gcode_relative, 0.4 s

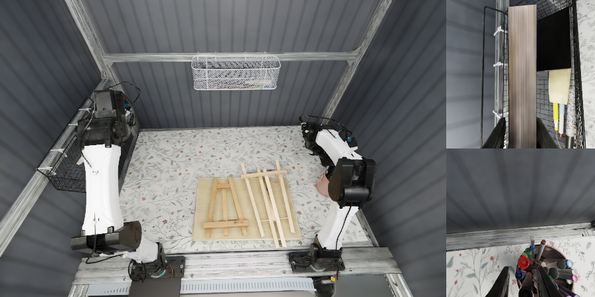R 355 -461 181, -9 -80 -59, -99 11 0, 28. L 320 443 425, 49 69 -54, -2 -61 -80, 27. Camera -130 55 876, 64 -1 -77, -3 -100 -1

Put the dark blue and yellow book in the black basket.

T1 G91 G1 X0.0 Y0.0 Z0.0 A0.0 B0.0 C0.0 S27.2
T2 G91 G1 X0.1 Y9.0 Z-4.7 A0.9 B2.9 C2.8 S0.0
